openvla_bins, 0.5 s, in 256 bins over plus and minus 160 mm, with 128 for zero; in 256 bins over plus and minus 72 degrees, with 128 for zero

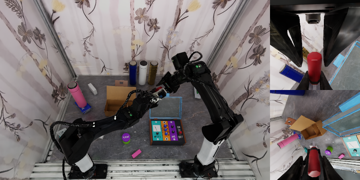R 142 -14 750, -53 32 79, 64 76 12, 38. L 116 7 768, 55 -57 62, 63 77 15, 19. Camera 882, 1 -62 -78

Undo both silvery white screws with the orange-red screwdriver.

126 129 132 128 128 128 97 128 128 128 128 128 128 14
